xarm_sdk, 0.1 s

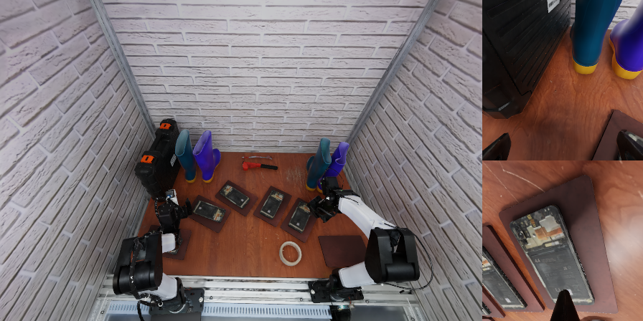R 298 -286 80, 21 16 -96, -81 -52 -26, 0. L 388 349 86, 90 11 -42, 12 -99 1, 94. Camera -78 74 936, 64 -4 -77, -6 -100 1
right.set_servo_cartesian([298.4, -286.1, 79.8, -164.7, 1.3, -57.1])
right.set_gripper_position(0)
left.set_servo_cartesian([387.6, 349.4, 85.9, 179.1, -65.1, 7.8])
left.set_gripper_position(850)

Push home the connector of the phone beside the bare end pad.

right.set_servo_cartesian([316.5, -289.1, 90.3, -161.1, 0.3, -55.1])
left.set_servo_cartesian([387.7, 349.4, 86.1, 179.1, -65.2, 7.8])
